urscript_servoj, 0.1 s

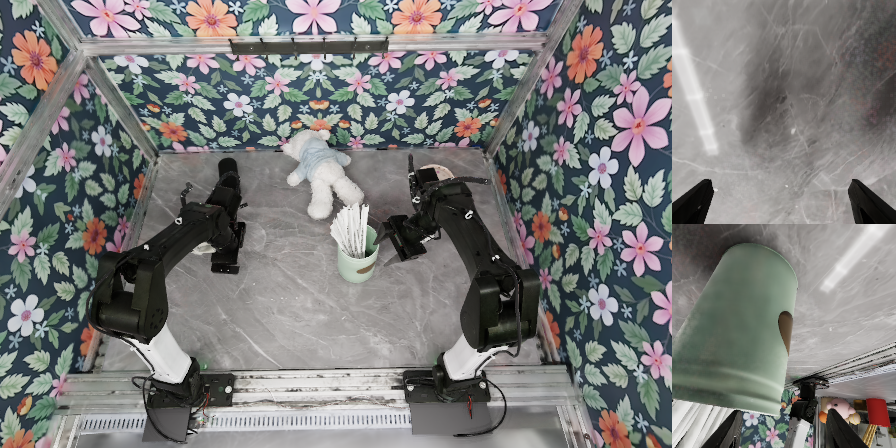R joints 9 97 83 -76 -36 74, 282 -162 166, -12 57 -81, -91 -38 -14, 56. L joints -13 104 71 -52 0 -100, 336 232 50, 9 -1 -100, 99 -6 9, 96. Camera -82 -48 941, 50 0 -87, -2 -100 -1
servoj([0.1509, 1.6971, 1.4447, -1.3342, -0.6303, 1.2847]) # right
rq_move(105) # right
servoj([-0.2322, 1.8089, 1.2330, -0.8994, -0.0044, -1.7464]) # left
rq_move(0) # left

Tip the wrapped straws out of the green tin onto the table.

servoj([0.1792, 1.7440, 1.5014, -1.4295, -0.6899, 1.3943]) # right
rq_move(106) # right
servoj([-0.2394, 1.8291, 1.2507, -0.9848, 0.0118, -1.8137]) # left
